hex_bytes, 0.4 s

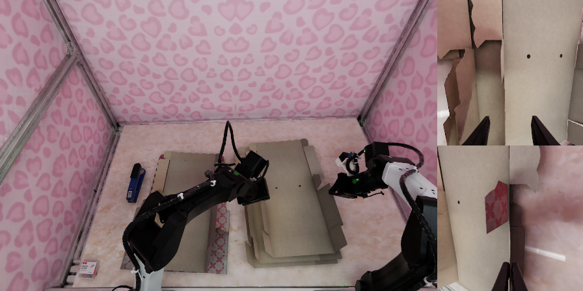R 350 807 436, -44 87 23, 90 44 2, 1. L 101 804 426, 43 87 25, 89 -45 3, 43. Camera 897, -4 78 63, 100 5 0

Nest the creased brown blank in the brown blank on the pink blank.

80380180680380A800FFF7B07D486D8237C1805804
